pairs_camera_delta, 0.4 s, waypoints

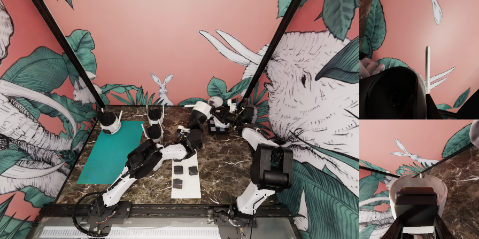R 208 -44 789, -71 -36 61, 44 45 78, 41. L 87 -16 786, -2 -83 56, -47 -49 -73, 16. Camera 795, 1 -64 -77

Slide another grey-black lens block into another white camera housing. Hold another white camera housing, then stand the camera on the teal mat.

R: position x=-23 y=+22 z=-3 rotation rx=-3.7 ry=-5.7 rz=-2.8 grip=-41 | L: position x=+17 y=-12 z=-21 rotation rx=+3.1 ry=+6.6 rz=+1.5 grip=-16
